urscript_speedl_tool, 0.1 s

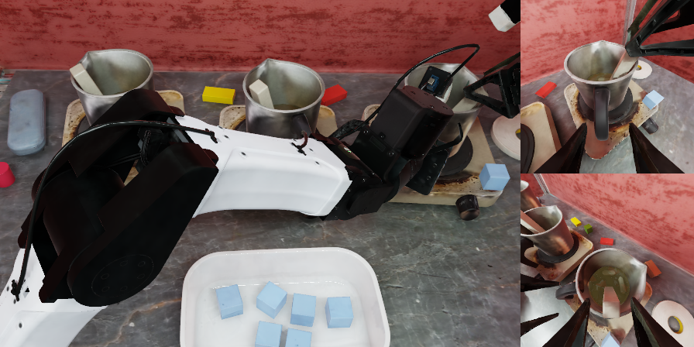R 325 405 542, -51 59 62, 76 -4 65, 47. L 234 467 483, 53 42 74, 81 0 -58, 48. Camera 599, 2 74 67, 100 -2 0

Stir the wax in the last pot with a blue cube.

speedl(in_tool([-0.015, -0.001, 0.022, 0.00, 0.00, 0.00]), a=5) # right
rq_move(120) # right
speedl(in_tool([-0.010, 0.003, 0.024, -0.01, -0.02, -0.02]), a=5) # left
rq_move(119) # left
